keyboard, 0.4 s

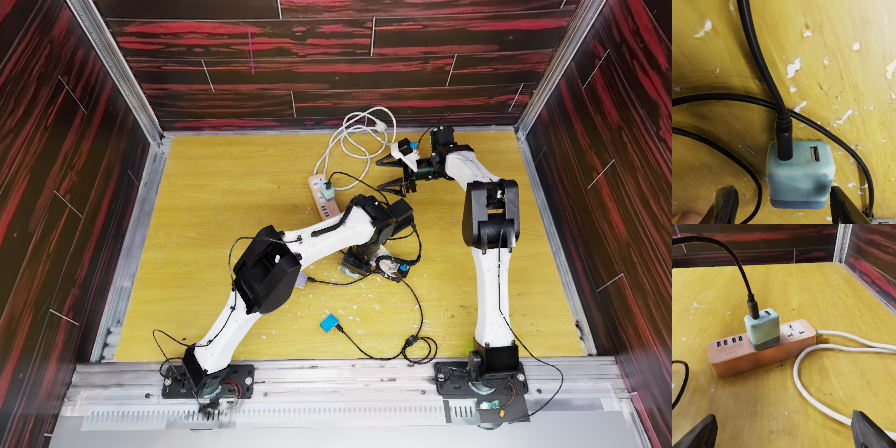R 115 861 652, -97 24 2, 2 3 100, 82. L 46 906 418, -12 99 10, -44 4 -90, 56. Camera 951, -1 86 50, 100 1 0

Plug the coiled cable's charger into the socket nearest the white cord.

L> a1 f2 s1
